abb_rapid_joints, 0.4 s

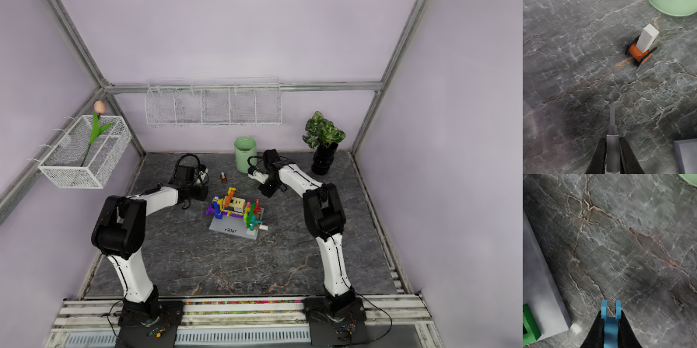R joints 22 128 103 -48 -12 -30, 454 -81 53, 21 31 -93, 81 -58 -1, 14. L joints -12 110 67 -8 4 6, 468 192 49, 58 -21 -78, -33 -94 1, 10. Camera -117 -55 878, 63 -1 -77, -2 -100 0
T_ROB_R: MoveAbsJ [22.1,127.5,103.5,-47.5,-12.3,-30.3], vmax, fine, tool0;
T_ROB_R: g_MoveTo 14.0;
T_ROB_L: MoveAbsJ [-12.2,110.2,66.5,-7.7,4.0,6.1], vmax, fine, tool0;
T_ROB_L: g_MoveTo 10.0;

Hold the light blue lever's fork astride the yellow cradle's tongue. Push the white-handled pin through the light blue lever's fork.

T_ROB_R: MoveAbsJ [24.1,117.7,98.5,-44.3,-7.7,-21.5], vmax, fine, tool0;
T_ROB_R: g_MoveTo 0.0;
T_ROB_L: MoveAbsJ [-9.6,108.5,66.9,-10.8,12.7,16.5], vmax, fine, tool0;
T_ROB_L: g_MoveTo 0.0;
